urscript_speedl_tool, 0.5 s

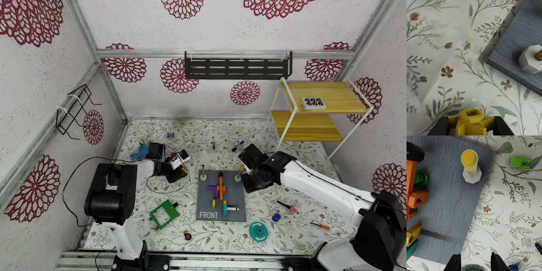R 181 703 336, -7 97 23, 96 1 27, 31. L -105 793 450, 60 73 32, 50 -3 -87, 38. Camera 833, -1 76 65, 100 1 0

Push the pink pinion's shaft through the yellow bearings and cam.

speedl(in_tool([-0.094, 0.085, -0.017, 0.08, 0.24, -0.40]), a=5) # right
rq_move(168) # right
speedl(in_tool([0.004, -0.002, -0.003, 0.00, 0.00, 0.00]), a=5) # left
rq_move(255) # left
